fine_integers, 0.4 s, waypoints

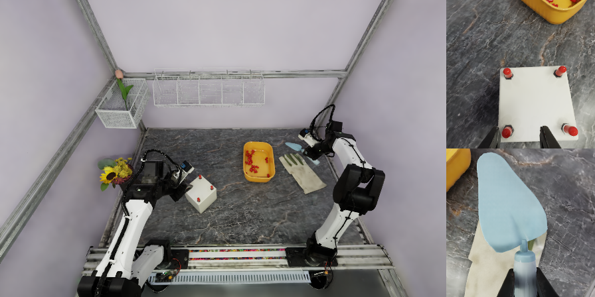R 448 -378 126, 44 20 -88, 56 -82 10, 19. L 247 209 182, 48 -50 -72, -74 -68 -2, 33. Camera -124 60 877, 63 -1 -78, -2 -100 0
44819,-37758,12551,-28474,-9242,-7562,1907,24736,20927,18156,24432,-10872,10065,3346

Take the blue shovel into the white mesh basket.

42488,-32593,14766,-28959,-7557,-6826,708,24083,17772,20704,25020,-9354,12694,4758
